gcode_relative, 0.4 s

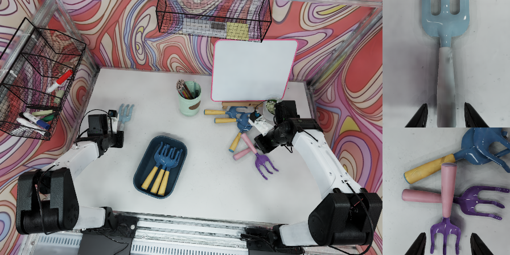R 342 -245 119, 18 15 -97, 63 -78 0, 49. L 343 354 42, 48 5 -88, 2 -100 -5, 42. Camera 35 18 857, 42 2 -90, 9 -100 2

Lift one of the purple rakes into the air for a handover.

T1 G91 G1 X-0.1 Y0.7 Z0.4 A0.0 B0.0 C0.1 S48.0
T2 G91 G1 X-14.9 Y-20.3 Z58.7 A-0.1 B0.2 C0.0 S43.0
